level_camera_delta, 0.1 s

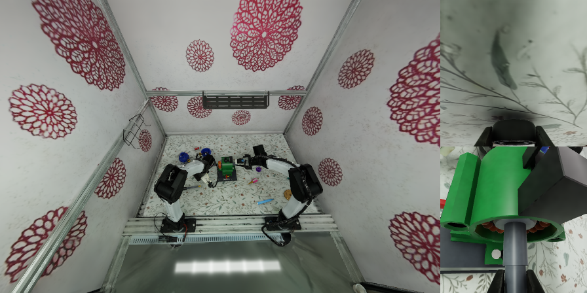R 127 772 496, -78 59 22, -6 -42 91, 18. L -155 856 447, -29 92 25, -70 -3 -72, 37. Camera 878, 0 76 65, 100 0 0

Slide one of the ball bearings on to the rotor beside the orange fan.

R500500500500500500482 L515470502493491473463
